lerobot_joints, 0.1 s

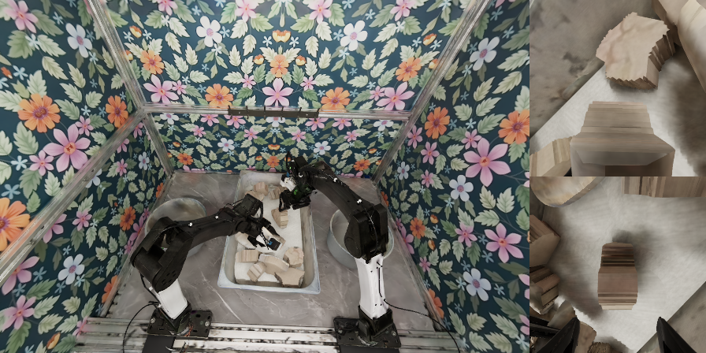R joints 27 124 118 -72 -17 5, 392 -52 148, 1 35 -94, 41 -86 -32, 65. L joints -33 98 59 -19 36 90, 272 4 104, 1 -71 -70, -70 49 -51, 37. Camera -118 34 865, 69 2 -72, 4 -100 1
{"right_j1.pos": 26.9, "right_j2.pos": 124.0, "right_j3.pos": 117.6, "right_j4.pos": -72.0, "right_j5.pos": -17.5, "right_j6.pos": 4.8, "right_grip.pos": 70, "left_j1.pos": -33.1, "left_j2.pos": 98.2, "left_j3.pos": 58.8, "left_j4.pos": -18.7, "left_j5.pos": 36.0, "left_j6.pos": 89.6, "left_grip.pos": 40}

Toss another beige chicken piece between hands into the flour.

{"right_j1.pos": 26.9, "right_j2.pos": 124.0, "right_j3.pos": 117.6, "right_j4.pos": -72.0, "right_j5.pos": -17.5, "right_j6.pos": 4.8, "right_grip.pos": 70, "left_j1.pos": -33.4, "left_j2.pos": 98.4, "left_j3.pos": 58.6, "left_j4.pos": -18.8, "left_j5.pos": 36.2, "left_j6.pos": 89.7, "left_grip.pos": 41}
